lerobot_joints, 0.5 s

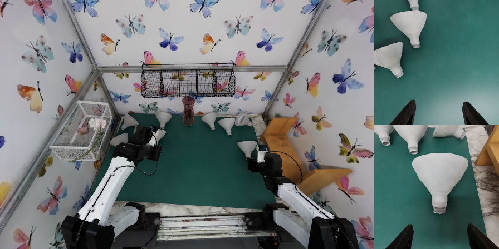R joints 2 54 16 2 2 -1, 291 -302 99, 81 0 -59, 0 -100 0, 68. L joints -14 61 60 -55 2 1, 269 240 221, 55 -15 -82, -27 -96 0, 59. Camera -149 81 885, 66 0 -75, 0 -100 1
{"right_j1.pos": 1.8, "right_j2.pos": 54.3, "right_j3.pos": 15.9, "right_j4.pos": 2.1, "right_j5.pos": 1.8, "right_j6.pos": -0.6, "right_grip.pos": 74, "left_j1.pos": -13.6, "left_j2.pos": 61.5, "left_j3.pos": 60.4, "left_j4.pos": -54.7, "left_j5.pos": 1.8, "left_j6.pos": 1.1, "left_grip.pos": 63}

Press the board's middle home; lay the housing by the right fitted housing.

{"right_j1.pos": 1.8, "right_j2.pos": 54.3, "right_j3.pos": 16.0, "right_j4.pos": 3.0, "right_j5.pos": 2.4, "right_j6.pos": -0.1, "right_grip.pos": 74, "left_j1.pos": -13.6, "left_j2.pos": 61.5, "left_j3.pos": 60.4, "left_j4.pos": -54.7, "left_j5.pos": 1.8, "left_j6.pos": 1.1, "left_grip.pos": 63}
